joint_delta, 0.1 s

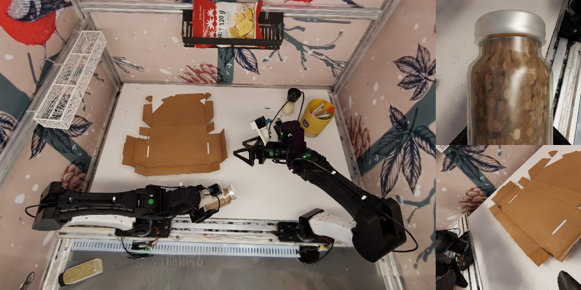R joints 27 67 41 -3 -45 15, 242 -51 207, 23 91 -35, 73 -40 -56, 90. L joints -82 47 28 -22 -11 -8, 69 46 122, 28 -69 -67, -93 -38 0, 62. Camera -160 29 929, 50 1 -87, 3 -100 1

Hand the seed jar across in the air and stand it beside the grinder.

R539511491531471541501 L606443458609554538459
